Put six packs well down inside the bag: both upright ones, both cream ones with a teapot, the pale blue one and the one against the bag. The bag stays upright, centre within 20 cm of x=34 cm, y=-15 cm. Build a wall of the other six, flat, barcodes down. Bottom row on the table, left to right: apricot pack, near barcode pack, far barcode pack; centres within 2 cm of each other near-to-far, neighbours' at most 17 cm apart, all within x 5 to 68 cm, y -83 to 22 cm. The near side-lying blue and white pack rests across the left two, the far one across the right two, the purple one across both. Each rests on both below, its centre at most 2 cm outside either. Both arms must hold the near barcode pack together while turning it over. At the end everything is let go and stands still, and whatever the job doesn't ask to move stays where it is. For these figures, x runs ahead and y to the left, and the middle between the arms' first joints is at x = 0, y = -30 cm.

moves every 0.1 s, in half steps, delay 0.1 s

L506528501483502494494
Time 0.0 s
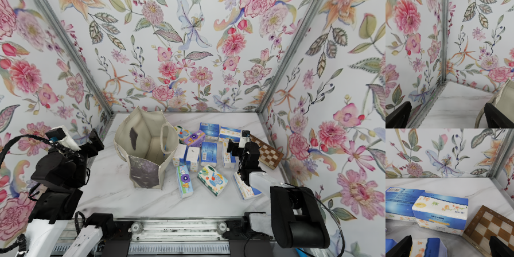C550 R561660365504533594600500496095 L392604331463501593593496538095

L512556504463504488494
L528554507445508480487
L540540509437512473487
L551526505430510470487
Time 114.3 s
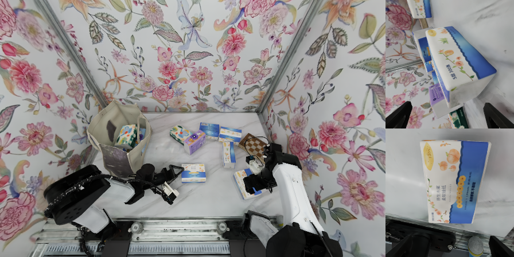C550 R571666303499600499596501528094 L482678325582537544459591499094

L499506497
L499504497
hold
hold
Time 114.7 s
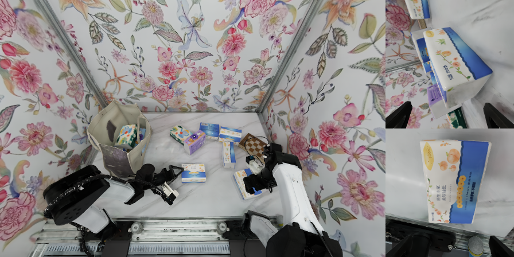C550 R571666303499600498596501528094 L482679324581538544458591497094

hold
R504512520507502499500 L492510494493502505500
R507524539515504496500 L483518485486502511500
R505560534513504496500 L469494491482494509500
R501594521508504497500 L453468504479484505500
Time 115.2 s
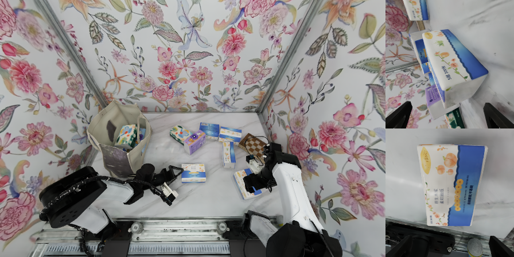C550 R572669306500600502596499527094 L480679323580542542456590494094

R496602503500502500500 L462422504479472494500
R497592501498500499500 L479394498474466485500
R499560506 L487376491470460476500
R499542506505500498500 L485370490464456469500
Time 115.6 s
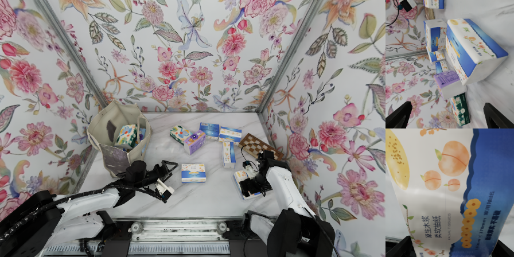C550 R571684304499600497597502526094 L477659323579535550467593486094

R503522508 L465378489457452465500
R502516505 L449386490453450461500
R501512503 L435392497448448456500
R499512497 L426394501446448451500
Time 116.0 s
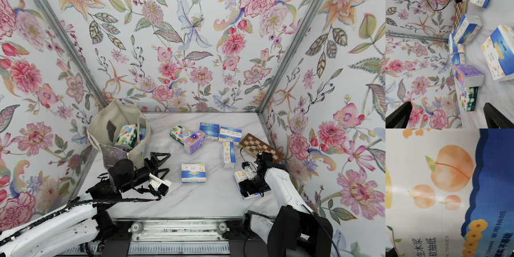C550 R571685305499600500597501526094 L471635320575526561494595468094

R499510497498500499494 L417402510446446446500
R498510495497500501494 L409408517448444443500
R499508497498500499487 L398418525450440439500
R499506497500498500487 L395422528452438436500
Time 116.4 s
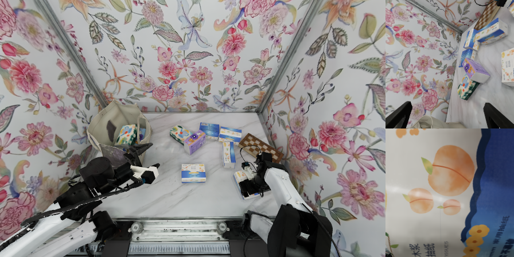C550 R571686305499600499597501525085 L458617320565520573529582451094

R500502500500498500487 L390430528456436431500
R501502498500498500487 L389434525461436429500
R499502497500498500487 L386440522468436426500
R499502497500498500487 L385444521472434426500
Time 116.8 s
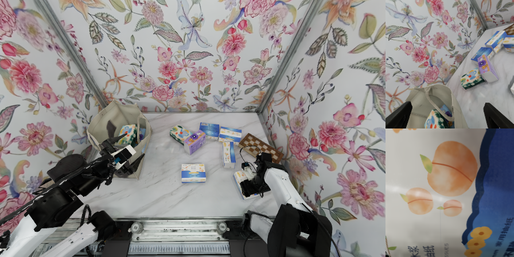C550 R571686305499600499597501525076 L441606323545516588568557454094

R499502497500500500494 L383444515480434423500
R499500497500500500494 L384442514487434422500
R500500500500500500494 L386444508495436428500
R500500500500500500504 L390444506500440433500
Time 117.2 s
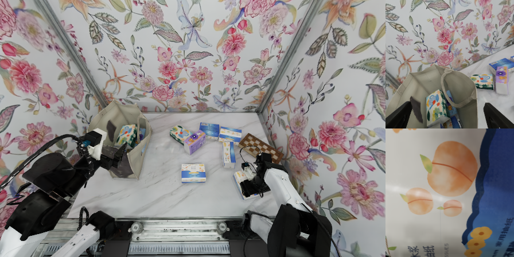C550 R571686305499600499597501525077 L423600326519513597594524478094

L414452502503452450500
L437458500505464462500
L466472501504480478500
L480482504504488488500
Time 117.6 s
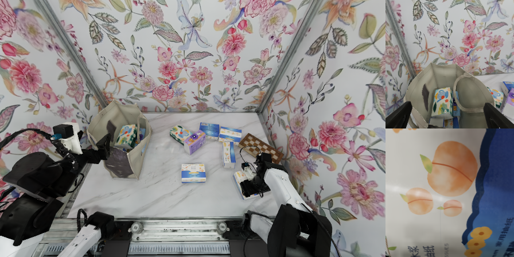C550 R571686305499600499597501525077 L413595325503510599600504497094

L487484504504492493500
L491484504503494495500
L491484504504494497500
L491484504504494497500
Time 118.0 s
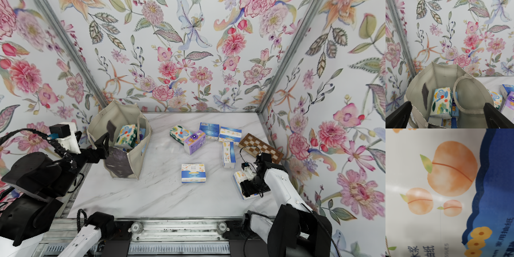C550 R571686305499600499597501525077 L413595326502510599600502498094

L491484504503494499500
L494488504
L496490503
L497496501
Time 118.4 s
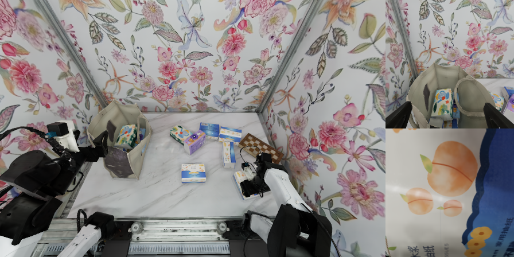C550 R571686305499600499597501525077 L411594326499510600600501501094

L500496500
L502496501
L502496501
L502496501
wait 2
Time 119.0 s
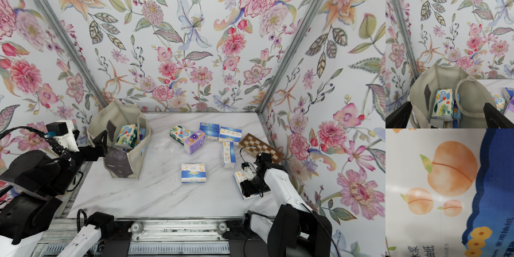C550 R571686305499600499597501525077 L411593326499509600600501501094

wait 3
R495490484492500503500
R488480465484500505500
R483442467485500508500
R479408470486500511500
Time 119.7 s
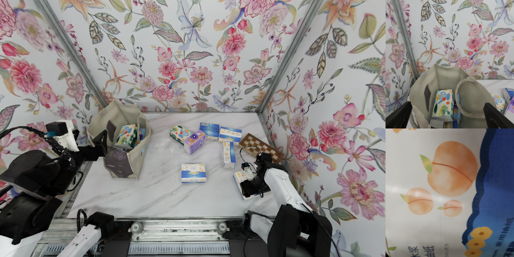C550 R570685302498600496597503525077 L411593326499509600600501501094

R450390488485482517500
R420388503481464524500
R389408503472448529500
R378426498466444528500
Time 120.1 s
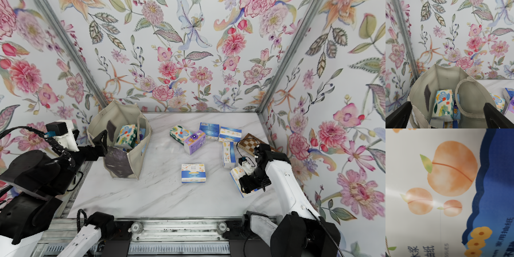C550 R561669305493599489590511542077 L411593326499509600600501501094

R371438507468442524500
R368442519476442522500
R363452532486444520500
R361460536491446518500
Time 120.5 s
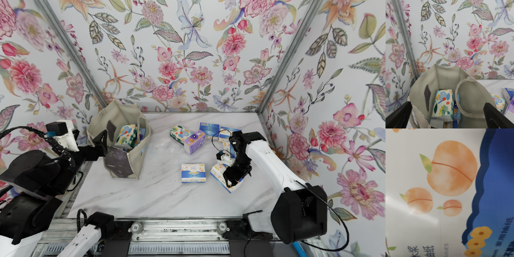C550 R539661310491596474568525568077 L411593326499509600600501501094

R361468533497446514500
R358474534501446512500
R356480533507448508500
R356486538511450505500
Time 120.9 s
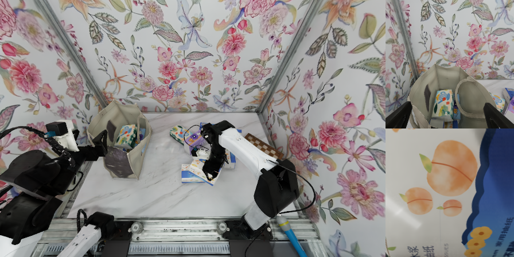C550 R515658317494596474542526587077 L411593326499509600600501501094

R359498541517452502500
R362508548523454498500
R364522549530458497500
R361530549534462499500
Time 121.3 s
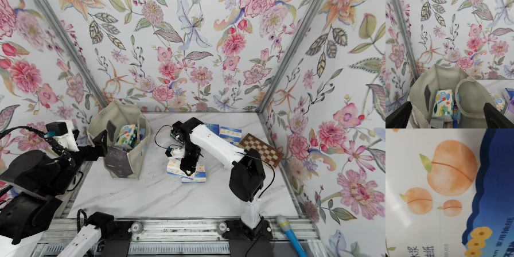C550 R490660324498599483517517597077 L411593326499509600600501501094

R371538543534468504500
R379544540532472507500
R420554534526482506500
R453562532520488505500
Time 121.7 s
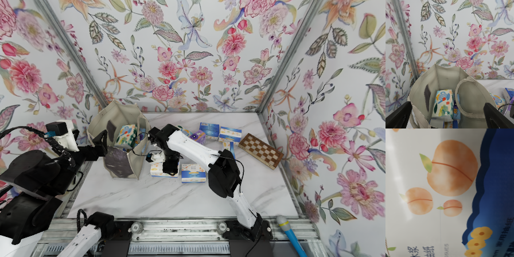C550 R471668326499600496500504600077 L411593326499509600600501501094

R490570524512496504500
R509580518509498500500
R513570513506500501500
R510546516507500504500
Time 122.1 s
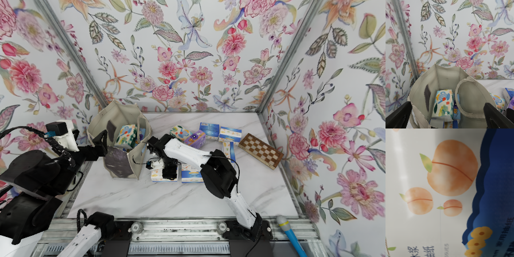C550 R473684324504600495498505600077 L411593326499509600600501501094

R500518522509500509500
R500508522509502509500
R502502519506502505500
R502500519505502503500
